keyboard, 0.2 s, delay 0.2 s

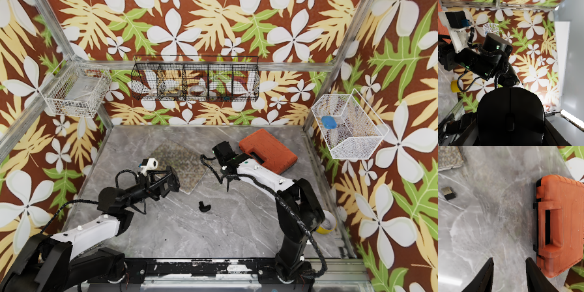R 79 768 504, 17 80 57, 72 -50 49, 36. L -154 606 355, 91 -25 34, -23 -97 -9, 57. Camera 882, 1 78 63, 100 -1 0

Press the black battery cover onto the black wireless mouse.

R> a21 f3 s13 k4 e1 j2 L> a11 f1 w5 q1 x26
